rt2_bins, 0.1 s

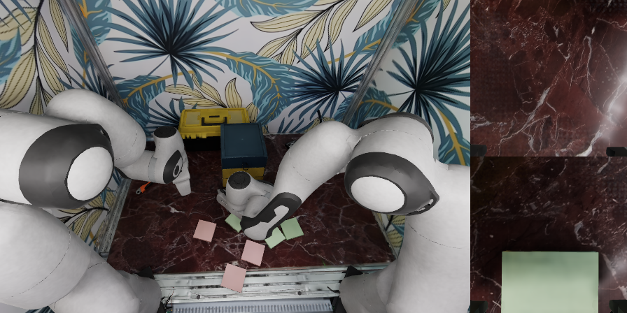R 288 40 36, 1 0 -100, -64 -76 -1, 78. L 409 271 125, 0 0 -100, -92 -38 0, 78. Camera -67 64 872, 63 -2 -78, -1 -100 1

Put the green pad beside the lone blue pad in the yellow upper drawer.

0 128 128 128 128 128 128 0 128 128 128 128 128 128 0
